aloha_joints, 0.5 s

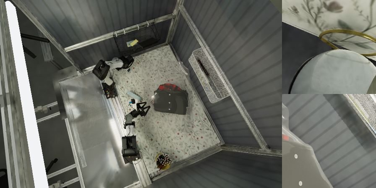R joints 72 87 26 73 60 -62, 238 -32 225, 97 21 9, 7 -62 78, 89. L joints 24 81 40 -40 -46 84, 163 513 71, -21 70 -68, -86 -46 -21, 94. Camera 103 -252 1375, 11 27 -96, 93 -37 0
[0.423, 1.414, 0.697, -0.703, -0.807, 1.474, 1.00, 1.255, 1.521, 0.452, 1.273, 1.039, -1.078, 0.95]

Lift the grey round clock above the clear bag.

[0.504, 1.418, 0.659, -0.555, -0.778, 1.596, 1.00, 1.255, 1.521, 0.452, 1.273, 1.039, -1.078, 0.94]
